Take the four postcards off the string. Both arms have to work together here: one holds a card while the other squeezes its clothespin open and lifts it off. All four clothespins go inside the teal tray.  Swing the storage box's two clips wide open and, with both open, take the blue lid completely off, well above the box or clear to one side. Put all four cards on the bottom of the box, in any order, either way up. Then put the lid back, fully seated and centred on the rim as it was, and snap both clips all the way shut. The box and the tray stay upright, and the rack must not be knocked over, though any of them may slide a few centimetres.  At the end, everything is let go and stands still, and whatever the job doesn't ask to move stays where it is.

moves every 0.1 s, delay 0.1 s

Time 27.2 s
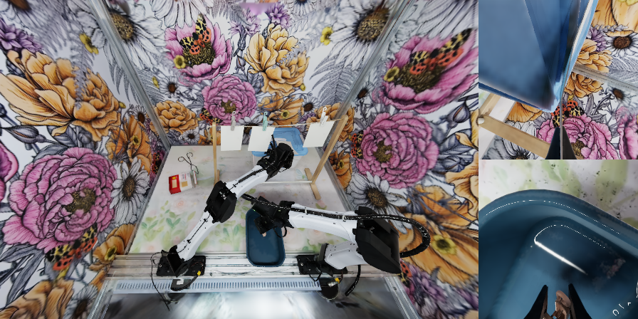C549 R528693306474596508585519550021 L578645387567532567502409541002

L499482500502500496500
L499489501
L499496501
hold
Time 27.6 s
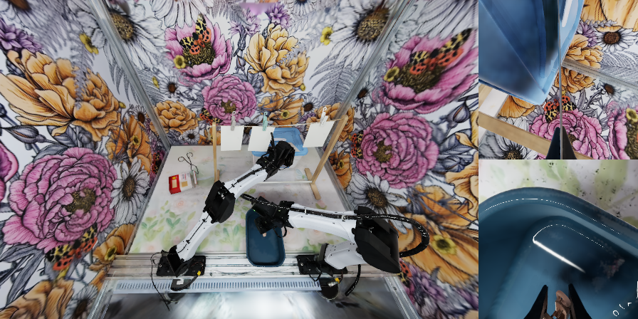C549 R529693306474596508585519549021 L578640386569528567499408539002

hold
hold
R501500501500500500526 L499501501500500501540
R501500501500500500526 L500501501500500501540
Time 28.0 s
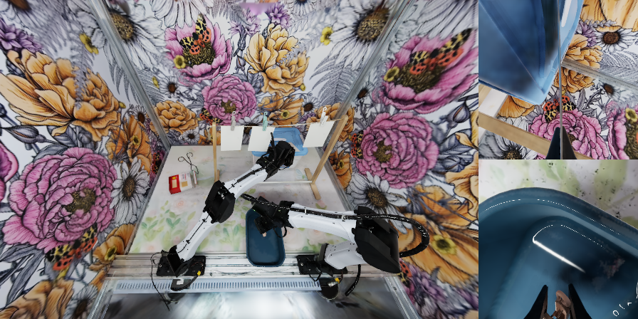C549 R529693306474596508585519549026 L578640386569528567499408539010

R501500500500500500515 L500501500500500501535
L500501500500500501513
L500501500500500501507
hold
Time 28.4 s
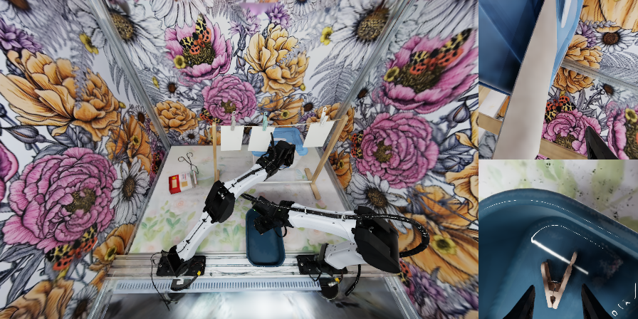C549 R529693307474596508585519548046 L577640386568528567499408539053

hold
hold
hold
hold
R501487499 L501498489
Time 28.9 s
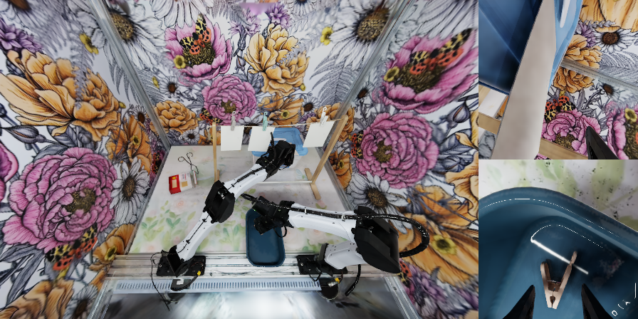C549 R529693306474596508585519548046 L577640386568528567499408539053

R502475499 L502494479500501500500
R504461496502499502500 L500490466499501500500
R503449495505499505500 L498484458499501499500
R504457495505499504500 L500482464
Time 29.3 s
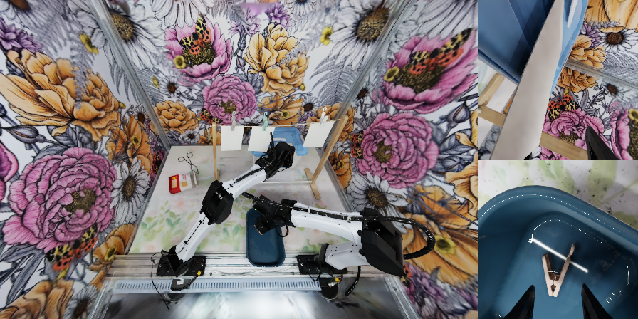C549 R530688306474596508585519548046 L576640382568531566502409541053

R505473490509499507500 L493488470499501498500
R505488486513498509500 L484499477497500500500
R504496487516497514500 L476511475495500504500
R498495496518498519500 L475510472496500505500
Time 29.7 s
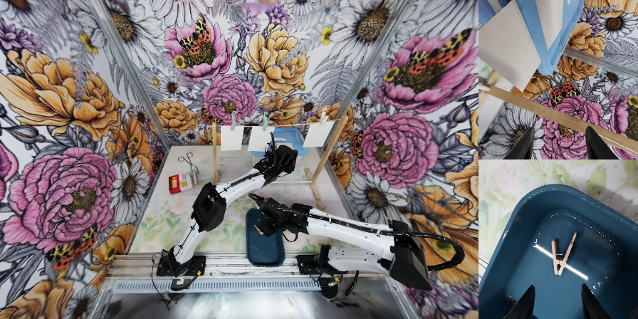C549 R533681302467593516582520553046 L573636370570533564504409542053

R488490511518497523500 L476501466501500507500
R481485520517496526500 L478495462505499509500
R479482520513496521500 L486496471505499508500
R477478524513493522500 L486491475509500512500
